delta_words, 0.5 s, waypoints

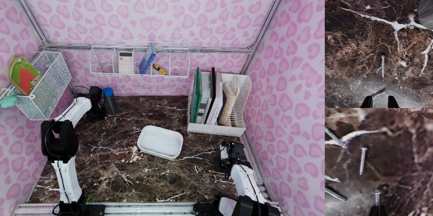R 310 846 316, 3 93 37, 99 2 -12, 3. L -360 785 561, -13 97 21, 93 4 36, 19. Camera 876, 1 77 64, 100 -1 0

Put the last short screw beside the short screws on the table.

R left 2 down 15 near 7 tipnear 1 close 3 L open 1
